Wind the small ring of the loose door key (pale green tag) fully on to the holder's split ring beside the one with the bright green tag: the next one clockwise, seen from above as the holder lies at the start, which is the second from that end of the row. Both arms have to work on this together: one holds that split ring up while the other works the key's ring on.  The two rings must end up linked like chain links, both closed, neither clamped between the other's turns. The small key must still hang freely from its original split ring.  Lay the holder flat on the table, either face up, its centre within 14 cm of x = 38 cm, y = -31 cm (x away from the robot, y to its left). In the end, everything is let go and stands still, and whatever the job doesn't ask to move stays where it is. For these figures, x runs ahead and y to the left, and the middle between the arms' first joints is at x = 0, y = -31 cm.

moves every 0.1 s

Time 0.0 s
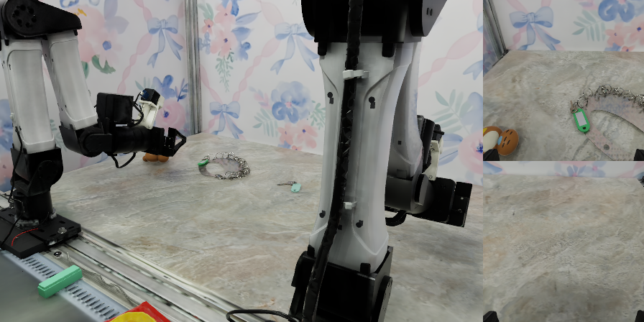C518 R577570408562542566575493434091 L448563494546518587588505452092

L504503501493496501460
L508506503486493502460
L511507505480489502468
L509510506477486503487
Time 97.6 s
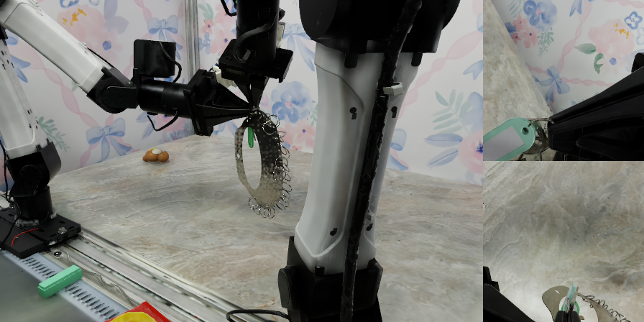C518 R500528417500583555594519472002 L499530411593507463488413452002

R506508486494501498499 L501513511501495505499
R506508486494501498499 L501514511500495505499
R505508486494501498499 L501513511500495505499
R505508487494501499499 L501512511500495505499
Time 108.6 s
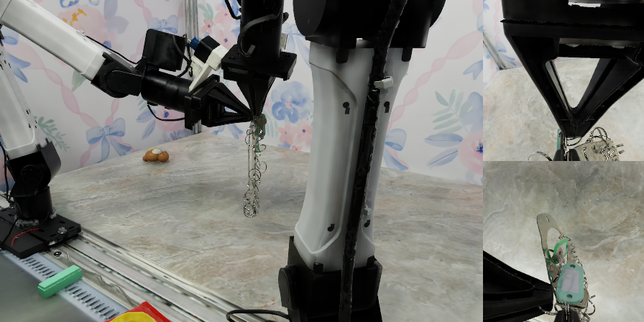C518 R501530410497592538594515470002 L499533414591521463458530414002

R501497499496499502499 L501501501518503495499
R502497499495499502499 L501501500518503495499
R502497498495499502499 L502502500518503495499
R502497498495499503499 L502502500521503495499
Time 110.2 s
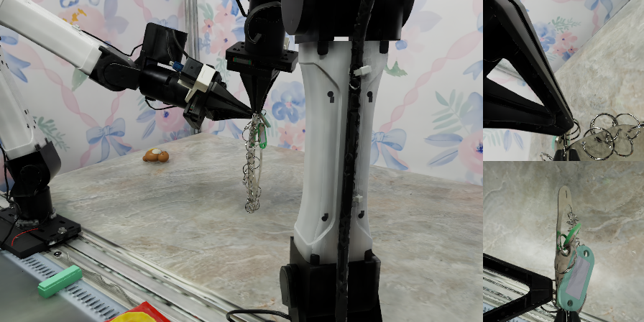C518 R501529410491597524594516470002 L500532414591524467462579452002

L500504498
L500504498
L500504499
L500503499
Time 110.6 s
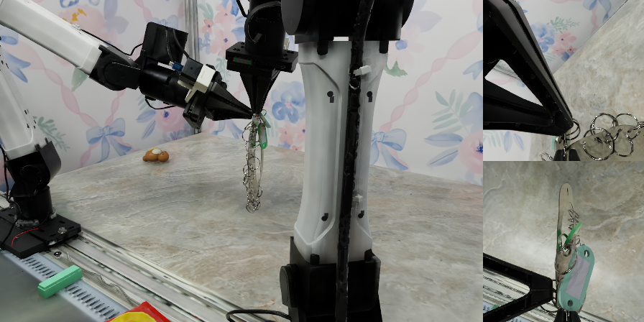C518 R501529409490597523594516470002 L500532414591524467462580453002

R501499502 L500503499
L500503499
L500503499
L500503499
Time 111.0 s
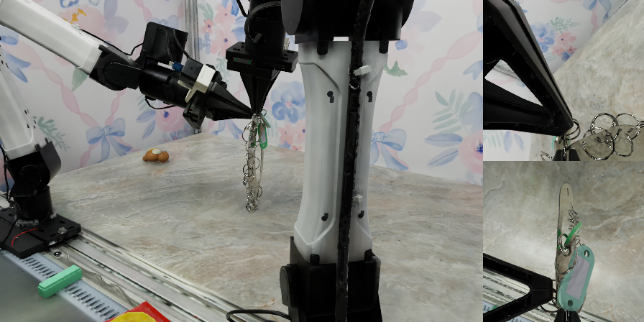C518 R501529409490597523594516470002 L500532414591524467462580453002

L500503499
L500503499
L500503499
L500502500
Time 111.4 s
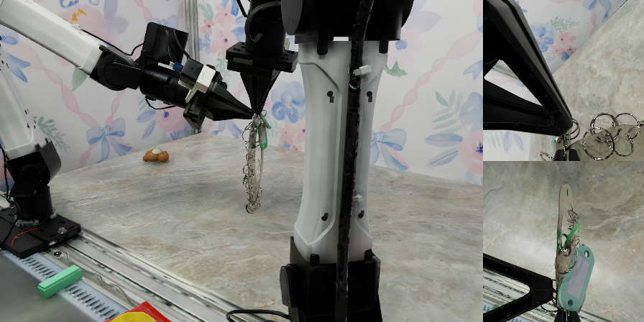C518 R501529409490597523594516470002 L500532414591525467461580453002

L500502500
hold
hold
hold
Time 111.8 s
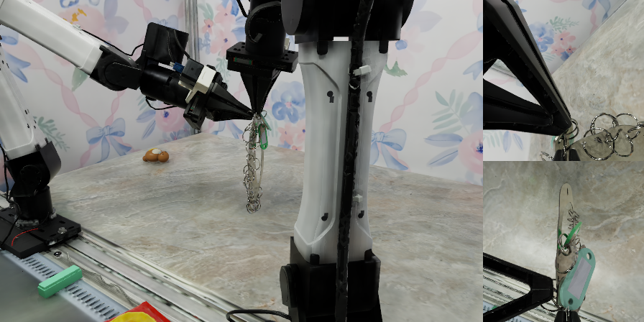C518 R501529409490597523594516470002 L500532414591525467461579453002

hold
hold
hold
hold
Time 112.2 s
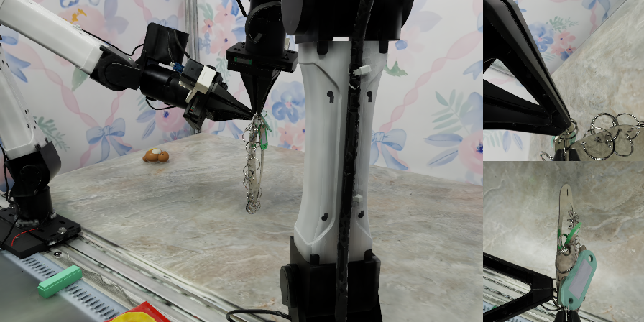C518 R501529409491597523594516470002 L500532414591525467461579453002

hold
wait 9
R499501497 L500500500502500499499
R498502495 L500500500504500499499
R497503495 L500500500505501498499
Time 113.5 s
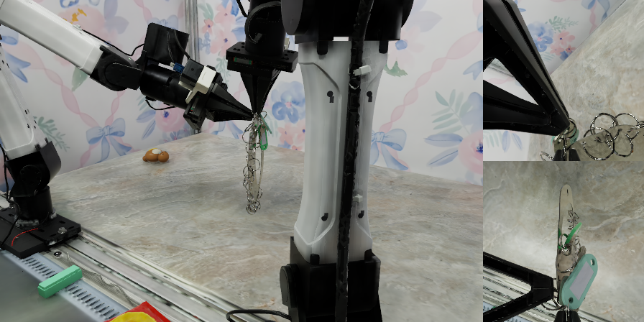C518 R501530409491597523594516470002 L500533414591525467461579453002

R498504495 L499500500507501498499
R498503495 L500498500506501497499
R499501495 L500497500505501497499
R499500495 L501496501504500497499
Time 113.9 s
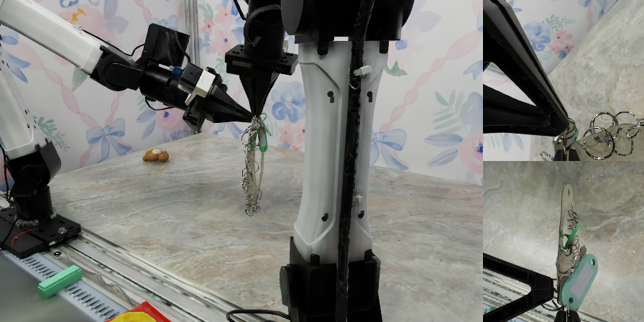C518 R501530409491597523594515471002 L500533414590527467460581456002

R499500495 L501496501503500497499
R499500495 L501496501503500497499
R499500495 L501496501502500498499
R499500496 L501496501
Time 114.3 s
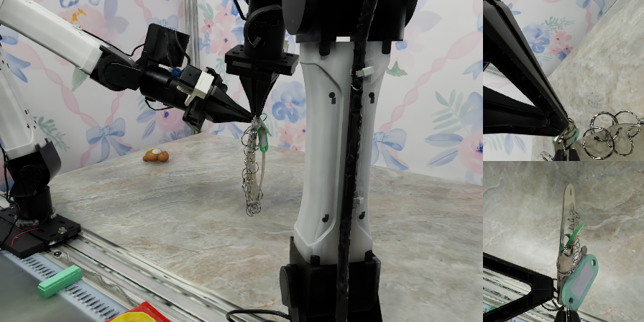C518 R501531409491597523594516471002 L500533413590527466460582458002

R499500498 L501496502
R499500498 L501497502
R499500498 L500497502
R499500498 L500497502
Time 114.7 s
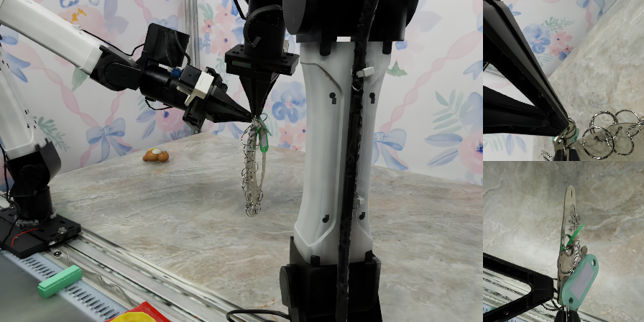C518 R501530409491597524594516470002 L500533413590526466460582459002

R499500498 L500497502
L500497502
L500497502
L500498502
L500498502
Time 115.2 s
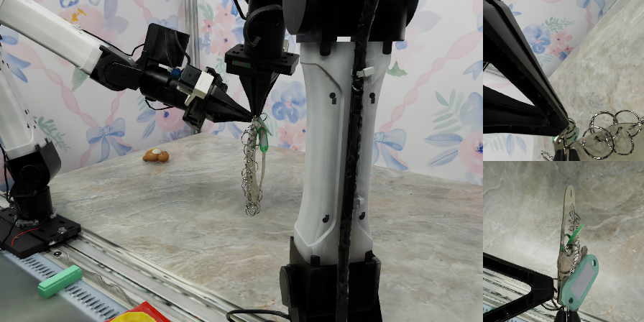C518 R501530409491597524594516470002 L500533413590526466461582459002

L500498501
L500498501
L500498501
L500498501
L500498501
L500498501
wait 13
R501500501
R501500503
R501500503
R501500503
R501500503499500500514
R501501503499500500510
R501501503499500500506
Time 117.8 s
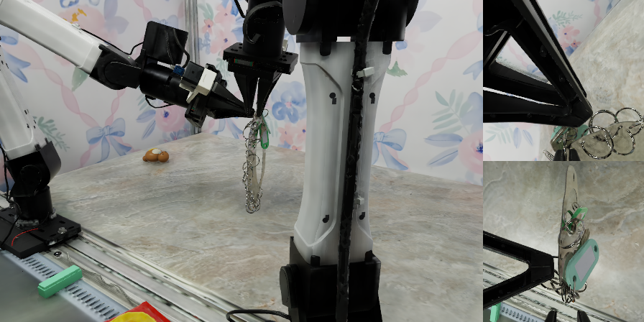C518 R500530407489597521594517471012 L500531416592525471464583458002

R505502508 L498504493499503501499
R506501509503501497500 L497506491499504502499
R505500508504501497500 L497506491499504502499
R504498507504500497500 L497506492499504502499
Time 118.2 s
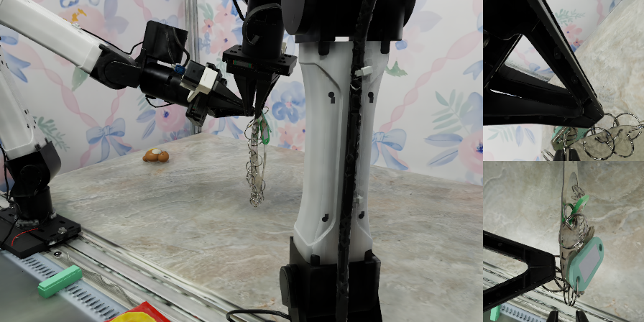C518 R499530407488597520594517471011 L500531416593524471465584458002

R504499506503500498500 L497506493499504502499
R504499504502501498500 L497506494499503502499
R503500503 L498506495
R502500501 L498506497
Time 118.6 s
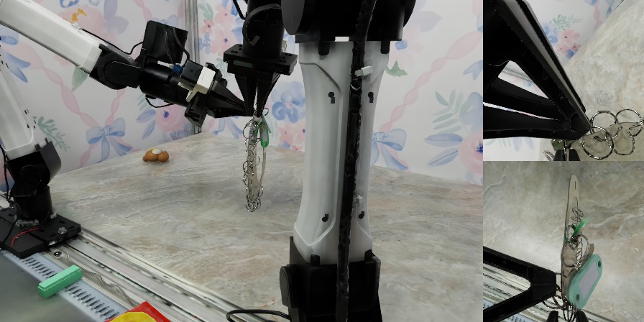C518 R500530409490597522594517471011 L500531415592524468464583458002

L499506499
L499506500
L499506500
L499506500
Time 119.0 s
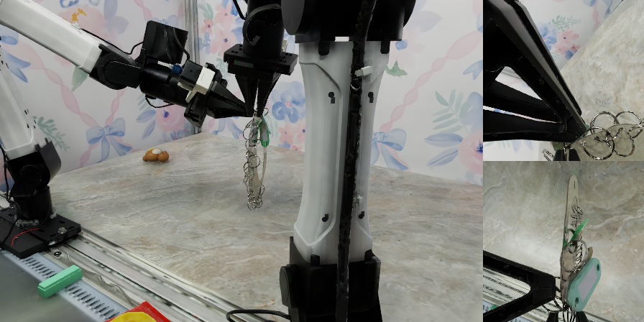C518 R500530409490597523594516471011 L500531415592524468463583458002

L499505500
L499504500
L500502501
hold
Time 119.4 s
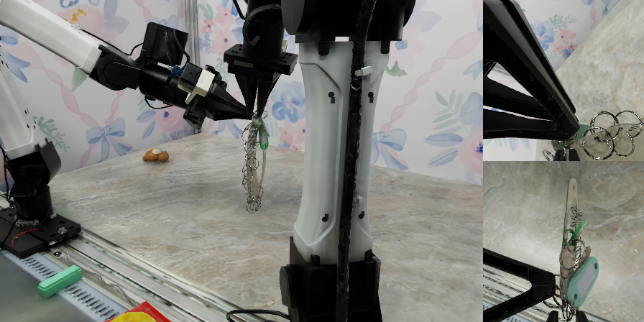C518 R500530409490597523594516471011 L500532415591525468462583458002

hold
hold
hold
hold
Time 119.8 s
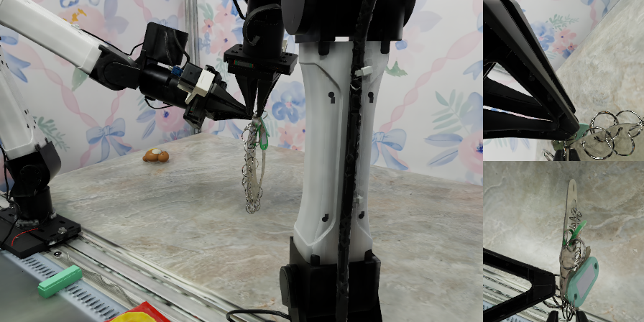C518 R500530409490597523594516471011 L500532415591525468462583458002

hold
hold
hold
hold
